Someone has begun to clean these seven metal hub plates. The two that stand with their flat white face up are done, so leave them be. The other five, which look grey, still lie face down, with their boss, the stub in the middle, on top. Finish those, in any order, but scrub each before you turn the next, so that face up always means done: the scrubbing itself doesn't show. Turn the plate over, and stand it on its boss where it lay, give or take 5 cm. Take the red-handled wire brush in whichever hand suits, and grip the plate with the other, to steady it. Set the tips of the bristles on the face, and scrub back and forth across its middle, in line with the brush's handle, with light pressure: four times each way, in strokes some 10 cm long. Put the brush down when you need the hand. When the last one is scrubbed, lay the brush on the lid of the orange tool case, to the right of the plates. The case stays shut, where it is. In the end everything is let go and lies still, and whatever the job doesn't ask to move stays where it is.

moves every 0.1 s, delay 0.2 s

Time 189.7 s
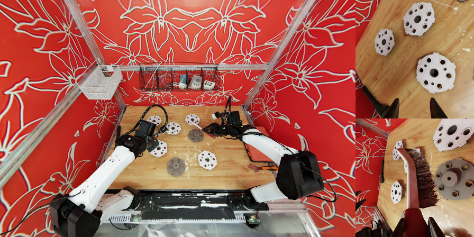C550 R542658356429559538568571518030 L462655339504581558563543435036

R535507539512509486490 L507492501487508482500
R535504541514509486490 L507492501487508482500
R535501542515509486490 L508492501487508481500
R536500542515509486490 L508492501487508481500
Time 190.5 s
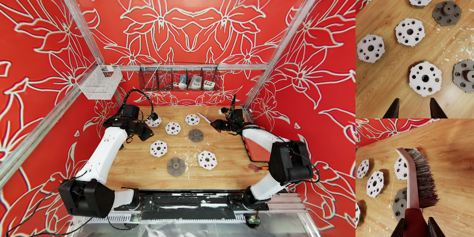C550 R561668375452566558587546519030 L459647345533585541568508427036

R517513537520495487490 L510492495488507482500
R513508531518495489490 L509493495490506485500
R512513530518493489490 L508497494493505489500
R511515530519491488490 L509500491494504492500
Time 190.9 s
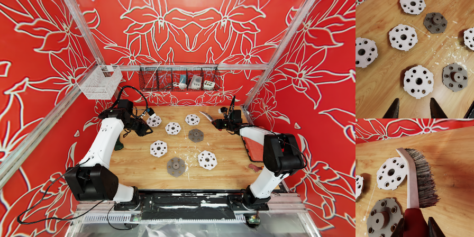C550 R566676385459564565591532527030 L459644348546583532565492425036

R510511526517492490490 L508501492495503494500
R509515526516491490490 L507501495496502495500
R507509526517490491490 L506501496497502495500
R505505526517490493490 L505501497498502496500
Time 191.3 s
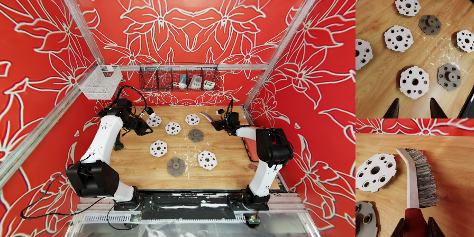C550 R569685391460561568591518537030 L459643347550582528563487424036

R505504522515492495490 L503501498498501497500
R504502518513494496490
R503500516511495497490
R502496513509497499490
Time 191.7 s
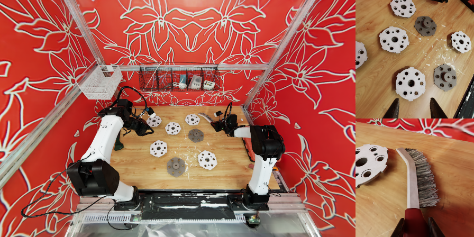C550 R570693396459557571588506546030 L461643346554580526561483423036

R502495510507498501490
R503496508505499502490
R503500506504499502490
R503502505503500502490
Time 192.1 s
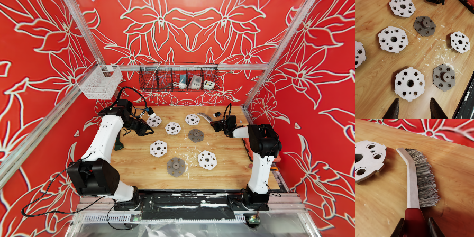C550 R570695398458555573587501550030 L461643346555580525561482423036

R503500505502500502490
R503502504
R503504503
R503504503
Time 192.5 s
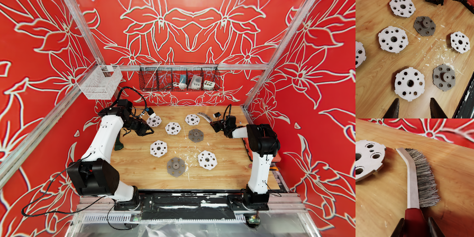C550 R570696399458553573586500550030 L461643346555580525561482423036

R503503502
R503503501
R503503501499501502527
R503503501499501502527
